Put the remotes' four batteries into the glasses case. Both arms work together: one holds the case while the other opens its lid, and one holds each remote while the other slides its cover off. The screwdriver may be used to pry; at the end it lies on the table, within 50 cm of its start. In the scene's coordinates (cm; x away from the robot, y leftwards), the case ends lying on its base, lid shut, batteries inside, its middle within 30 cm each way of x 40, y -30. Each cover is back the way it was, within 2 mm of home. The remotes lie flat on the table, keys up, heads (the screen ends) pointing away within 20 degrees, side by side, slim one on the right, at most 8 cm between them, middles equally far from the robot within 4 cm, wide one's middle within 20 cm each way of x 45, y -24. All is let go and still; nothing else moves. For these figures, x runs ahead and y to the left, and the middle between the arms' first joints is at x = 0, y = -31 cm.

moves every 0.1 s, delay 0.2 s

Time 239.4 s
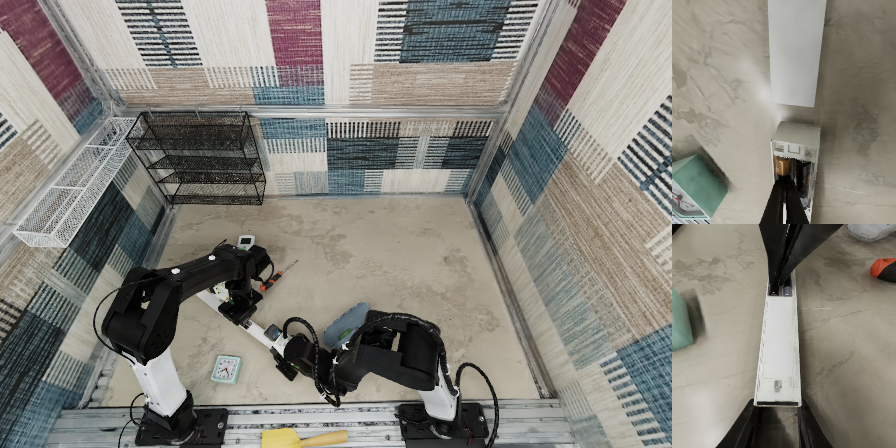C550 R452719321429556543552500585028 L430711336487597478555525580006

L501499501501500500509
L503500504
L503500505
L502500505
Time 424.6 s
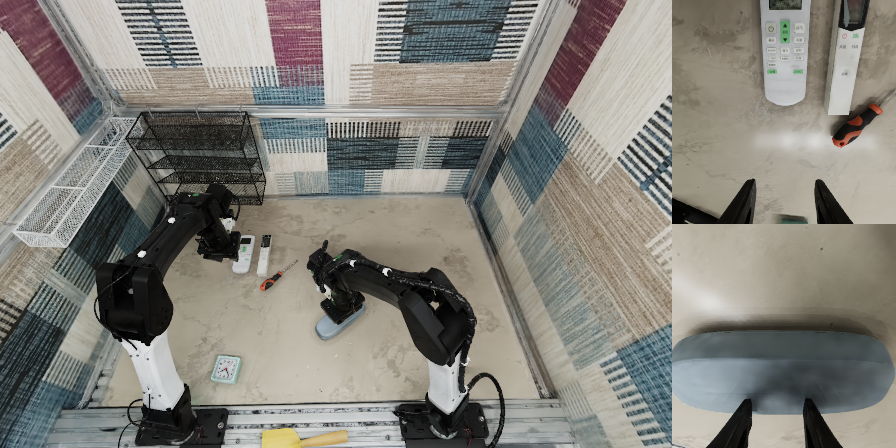C550 R500710337502600495577502563036 L418685372499600507600501502042

R499459502501499501527
R502450500501500501506
R503443498
R505440497
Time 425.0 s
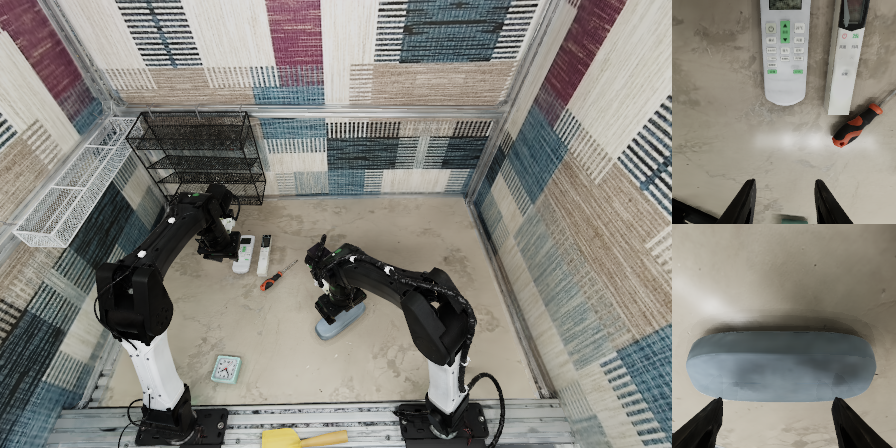C550 R498702339501600496577502563079 L418685372499600507600501502042

R506457495
R508475493
R509489491498499498500
R507493494
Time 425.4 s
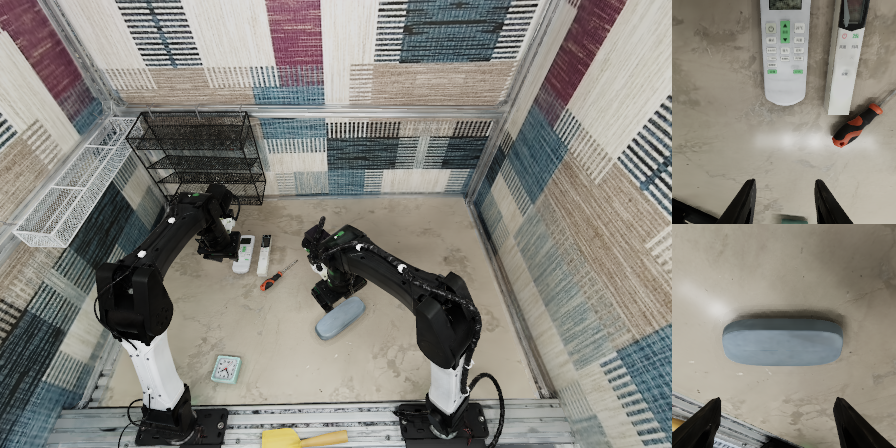C550 R497689340499600498577502563079 L418685372499600507600501502042

R504493497
R502493499
R501493500
R500495501
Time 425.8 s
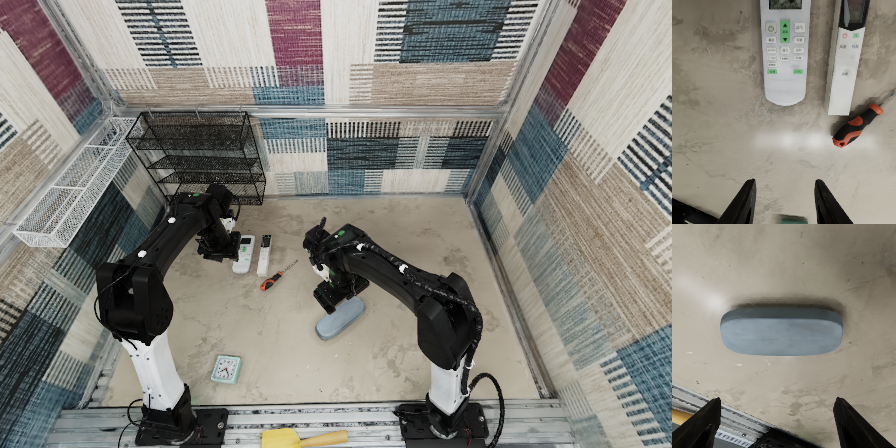C550 R499688338501600496577502564079 L418686372499600507600501502042

R499498501
R498499502
R498499502
R499499502
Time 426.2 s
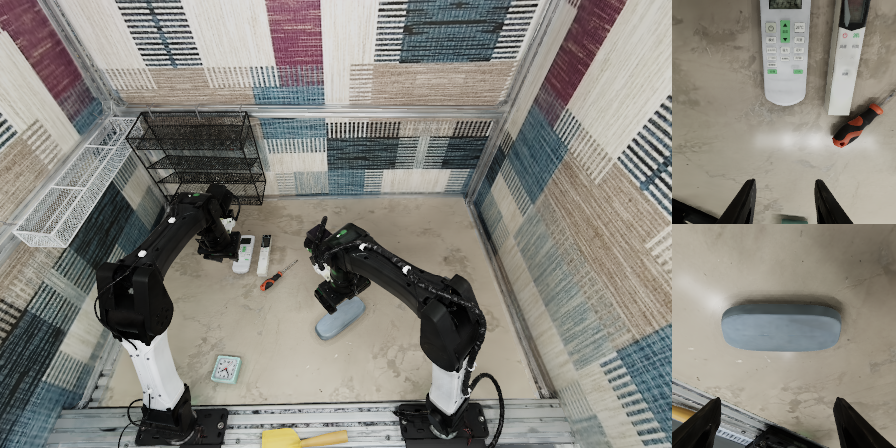C550 R499687338501600496577502564079 L418686372499600507600501502042

R499500501
hold
hold
hold
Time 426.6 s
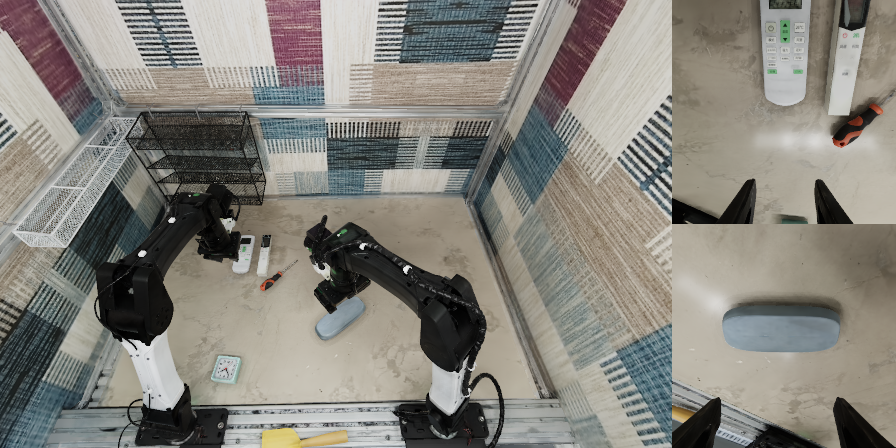C550 R499687338500600496577502564079 L418686372499600507600501502042

hold
hold
hold
hold
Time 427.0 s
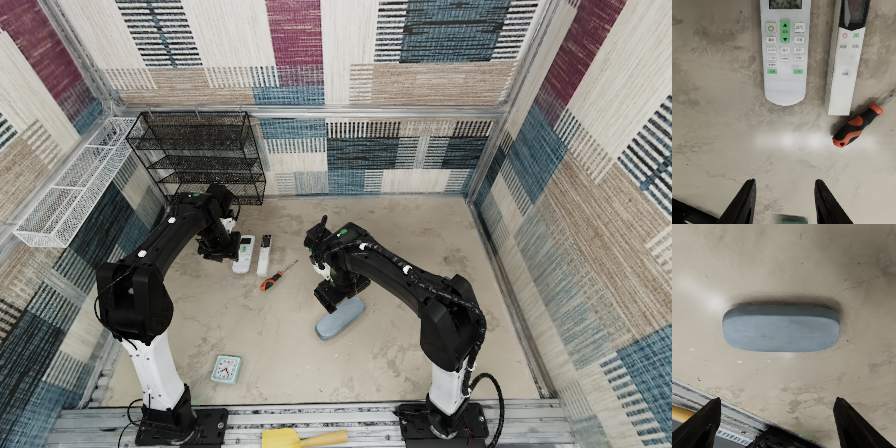C550 R499687338500600496577502564079 L418686372499600507600501502042

hold
hold
hold
hold
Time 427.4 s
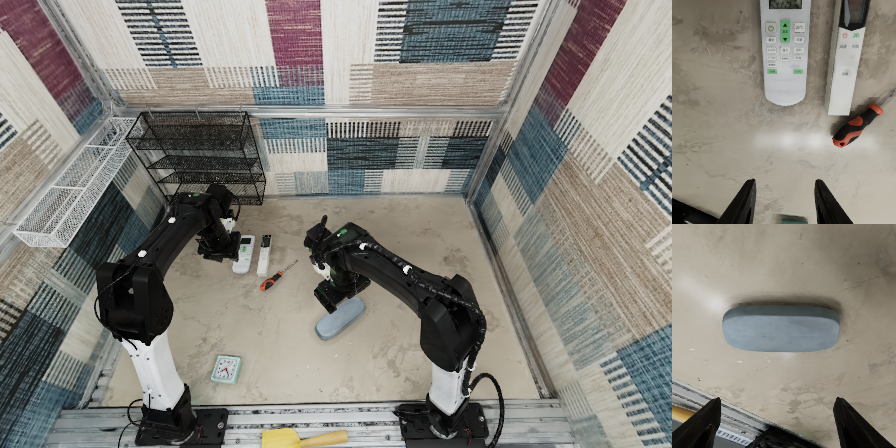C550 R499687338500600496577502564079 L418686372499600507600501502042

hold
hold
hold
hold
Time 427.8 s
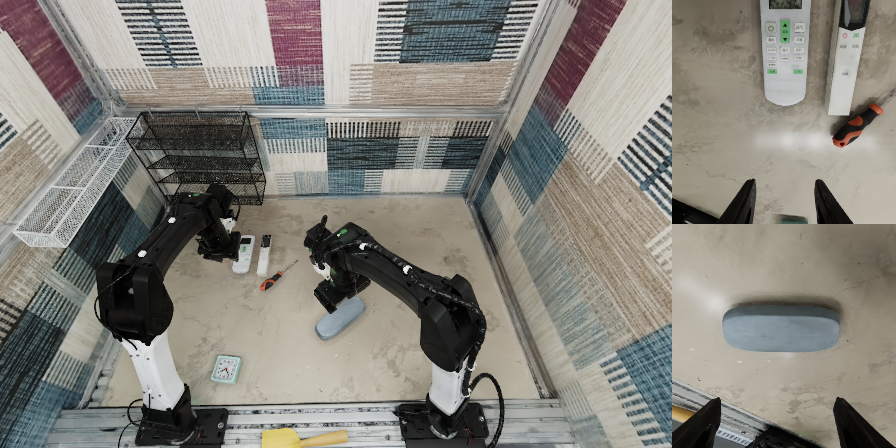C550 R499687338500600496577502564079 L418686372499600507600501502042

done
